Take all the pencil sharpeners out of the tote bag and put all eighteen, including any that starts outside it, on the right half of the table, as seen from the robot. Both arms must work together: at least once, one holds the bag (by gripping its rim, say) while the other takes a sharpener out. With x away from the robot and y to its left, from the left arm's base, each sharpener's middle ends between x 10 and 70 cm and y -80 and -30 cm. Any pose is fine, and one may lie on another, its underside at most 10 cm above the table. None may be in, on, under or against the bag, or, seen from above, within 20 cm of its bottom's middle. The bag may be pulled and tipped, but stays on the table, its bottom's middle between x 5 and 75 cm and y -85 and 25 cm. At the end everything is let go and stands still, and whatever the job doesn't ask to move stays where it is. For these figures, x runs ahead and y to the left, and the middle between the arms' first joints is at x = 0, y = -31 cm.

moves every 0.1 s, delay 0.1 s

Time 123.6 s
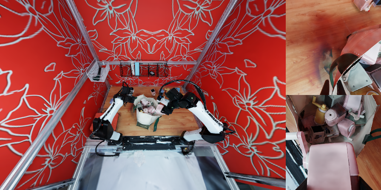C550 R550646334466590527558498581063 L479672378528581551594487469010

R506496501501511503490
R503496503503507503490
R502495503503505503490
R501493503504504503490
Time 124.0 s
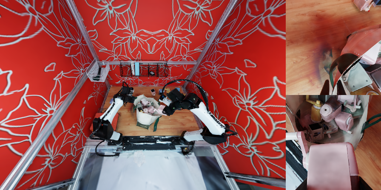C550 R552647333469591527566501575063 L479672378528581551594487469010

R501492502504503503490
R500492502504502503490
R499494502503501502490
R498497502
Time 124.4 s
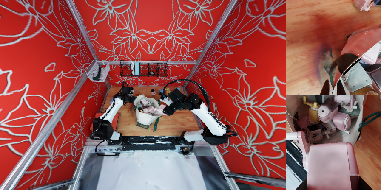C550 R553645333469590530569500572063 L479672378528581551594487469010

R498499502
R498499501
hold
hold
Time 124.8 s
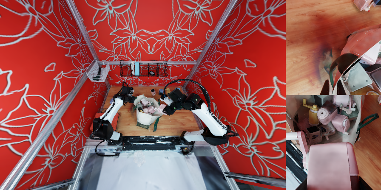C550 R553645334468589531569500572063 L479672378528581551594487469010

hold
R507501511500504500490
R516501522499509499490
R529503540498518499490
R537505552498523498490
R542510558499524498490
R543514560500523499490
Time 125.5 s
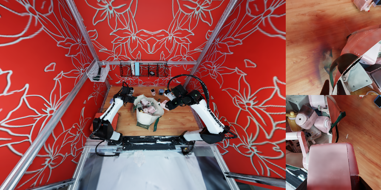C550 R563646346477591536584500554063 L479672378529581551594487469010

R542522560503520500490
R541529561505518501490
R538540559507515501490
R537543560510514501490
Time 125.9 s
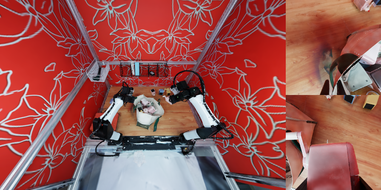C550 R576652362486590541595499532063 L479672378529581551594487469010

R535544562513512501490
R536542565515512501490
R537541568517512501490
R537540568518512501490
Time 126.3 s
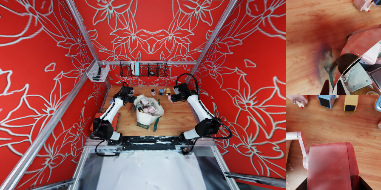C550 R589671379494587549599499513063 L479672378529581551594487469010

R534539564517511501490
R531537561516510501490
R523536553514508501490
R518536545512506501490
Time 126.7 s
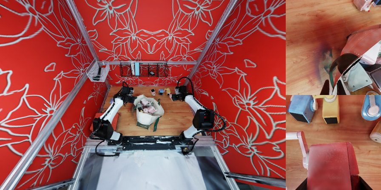C550 R600687396500582558600499501063 L479672378529581551594487469010

R510536535509504500490
R507535528507502500490
R505529521506501500490
R504523516505501500490
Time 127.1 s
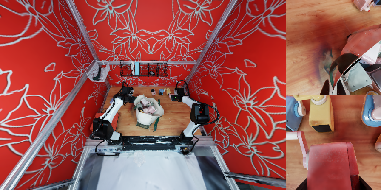C550 R602700405502579562600499498063 L479672378529581551594487469010

R504519512504501500490
R504519511503501500490
R504522508
R504526506
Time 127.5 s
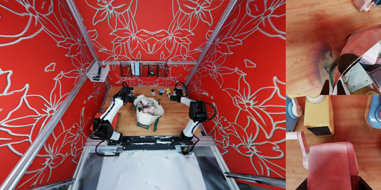C550 R602706408502577564600499498063 L479672378529581551594487469010

R504520503501501500522
R503513503501501500522
R504506502501501500519
R503507499
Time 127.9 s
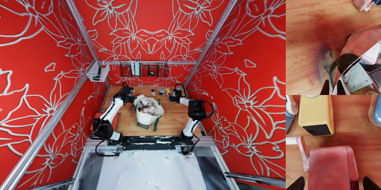C550 R602710410502575566600499498083 L479672378529581551594487469010

R503510497
R503510496
R503497491
R503484486
R502464480497501500500
